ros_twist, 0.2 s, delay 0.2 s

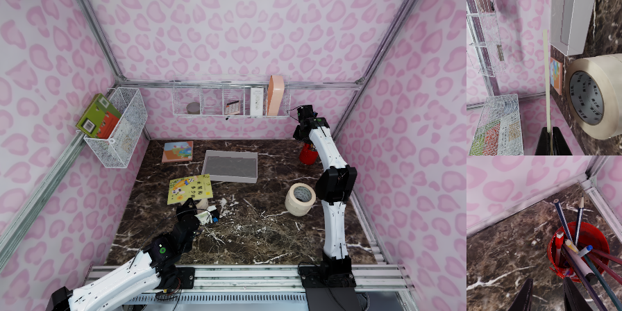R 580 -312 177, 51 -30 -80, -49 -87 1, 30. L 235 223 175, 96 5 -27, -27 -2 -96, 5. Camera -115 58 880, 64 -1 -77, -1 -100 0

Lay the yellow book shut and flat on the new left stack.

right_twist: {linear: {x: 0.000, y: 0.002, z: 0.000}, angular: {x: 0.00, y: 0.00, z: 0.00}}
right_gripper: {position: 0.028}
left_twist: {linear: {x: -0.005, y: -0.001, z: -0.002}, angular: {x: 0.00, y: 0.00, z: 0.00}}
left_gripper: {position: 0.000}
